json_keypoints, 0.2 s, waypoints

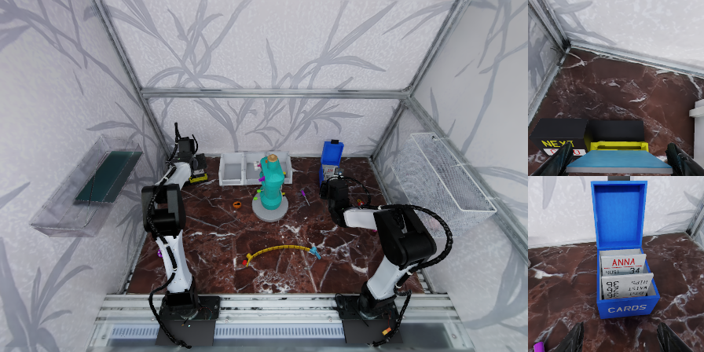R 463 -254 121, 90 -19 -38, -20 -98 1, 58. L 575 387 135, 69 21 -69, 29 -96 -1, 71. Camera -120 57 887, 63 -1 -77, 0 -100 1
{"right": {"points": [354.3, -232.1, 167.0, 470.5, -216.2, 120.8, 455.2, -292.3, 121.2]}, "left": {"points": [492.0, 361.8, 217.4, 588.2, 343.6, 134.3, 561.8, 431.0, 134.8]}}

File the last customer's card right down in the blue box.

{"right": {"points": [354.8, -232.4, 168.0, 470.8, -216.7, 121.0, 455.4, -293.0, 121.8]}, "left": {"points": [493.2, 362.1, 212.5, 588.4, 346.1, 129.2, 564.0, 428.6, 129.9]}}
